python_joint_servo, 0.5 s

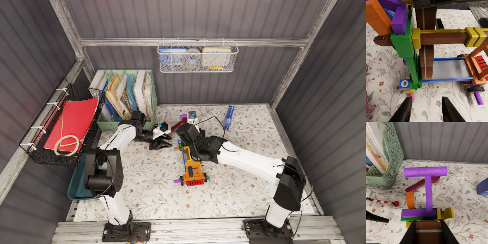R joints 54 103 88 -27 40 30, 367 22 239, 85 9 -52, 9 -100 -2, 25. L joints -5 105 78 -51 58 76, 358 127 161, 5 -86 -51, -100 -5 0, 37. Camera -107 67 894, 63 -1 -78, -2 -100 0
right.servo_j([0.945, 1.796, 1.533, -0.465, 0.697, 0.526])
right.gripper.move(0.025)
left.servo_j([-0.087, 1.831, 1.366, -0.882, 1.007, 1.324])
left.gripper.move(0.037)

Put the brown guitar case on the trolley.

right.servo_j([0.944, 1.797, 1.533, -0.473, 0.686, 0.523])
right.gripper.move(0.047)
